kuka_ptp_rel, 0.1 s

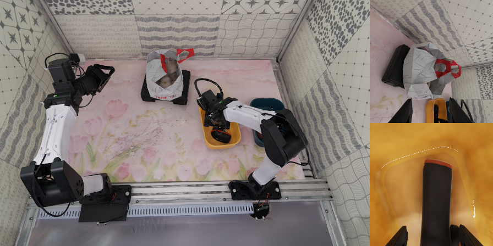R joints 34 94 57 -40 19 41, 298 -170 54, 35 -14 -93, -19 -98 8, 61. L joints 9 72 65 -21 36 -44, 381 263 300, 79 -49 -38, 4 -57 82, 44. Camera -188 4 925, 49 -3 -87, -3 -100 1

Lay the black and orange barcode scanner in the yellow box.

R: PTP_REL {A1 1.23, A2 -1.43, A3 2.49, A4 -4.21, A5 0.32, A6 1.32}
R: GRIP(62.2)
L: GRIP(45.5)
